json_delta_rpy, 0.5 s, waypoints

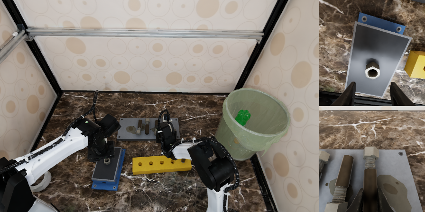R 446 -114 42, 82 2 -57, 2 -100 -1, 21. L 247 154 123, 8 1 -100, 18 -98 0, 52. Camera -99 -63 881, 65 -2 -76, 1 -100 3

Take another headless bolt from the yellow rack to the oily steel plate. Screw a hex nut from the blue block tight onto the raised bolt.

{"right": {"position": {"x": -6.1, "y": -3.2, "z": -14.6}, "rotation": {"roll": -0.5, "pitch": 1.2, "yaw": 0.0}, "grip": 0.11}, "left": {"position": {"x": -0.3, "y": -0.2, "z": -0.5}, "rotation": {"roll": 0.0, "pitch": 0.2, "yaw": -0.3}, "grip": 0.55}}
